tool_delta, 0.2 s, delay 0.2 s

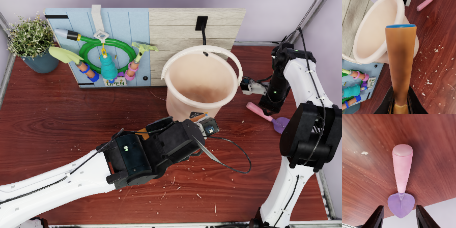R 390 785 421, 16 98 -9, 53 -1 85, 43. L 47 600 253, 30 69 66, 43 52 -74, 18. Camera 861, 5 90 44, 100 -5 0

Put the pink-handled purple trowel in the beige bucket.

R500500500500500500501 L633424467521560458482
